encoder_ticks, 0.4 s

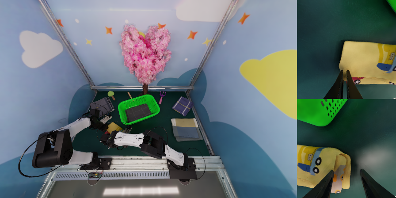R joints 78 134 109 -65 23 105, 166 119 34, 39 -10 -92, -45 -89 -9, 59. L joints 8 85 42 -37 11 33, 260 306 31, 19 -17 -97, -45 -89 7, 9. Camera -56 -57 805, 65 -1 -76, -1 -100 1
2933,3574,3288,1311,2313,3238,59,2137,3017,2531,1626,2174,2421,9

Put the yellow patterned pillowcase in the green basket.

2933,3592,3255,1363,2315,3238,20,2137,3017,2531,1626,2175,2421,0
